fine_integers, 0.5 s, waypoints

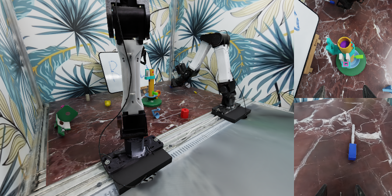R 452 -333 42, 78 -24 -57, -28 -96 1, 34. L 313 74 276, 24 -67 -70, -97 -19 -15, 46. Camera -301 462 349, 77 -53 -36, -57 -82 0
45186,-33324,4206,26400,-3693,13710,3423,31312,7429,27585,19585,-17132,9494,4554

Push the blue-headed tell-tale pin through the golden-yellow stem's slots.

46036,-35097,4109,25688,-4750,14118,3415,31334,7486,27571,19618,-17092,9471,4564
